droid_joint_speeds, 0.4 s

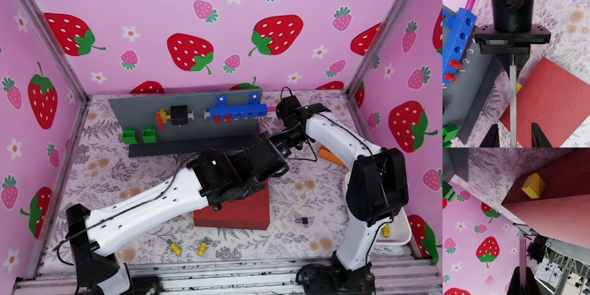R joints 17 108 87 -64 -54 63, 320 -70 169, -15 80 -58, -75 -48 -46, 4. L joints -67 98 102 -63 -28 7, 239 -43 271, 60 -22 -77, -76 -47 -46, 29. Camera -90 42 874, 55 -4 -84, -5 -100 1

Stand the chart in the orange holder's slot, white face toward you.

[0.00, 0.00, 0.00, 0.00, 0.00, 0.00, 1.00, -0.13, -0.08, 0.30, -0.45, -0.06, -0.20, 0.67]
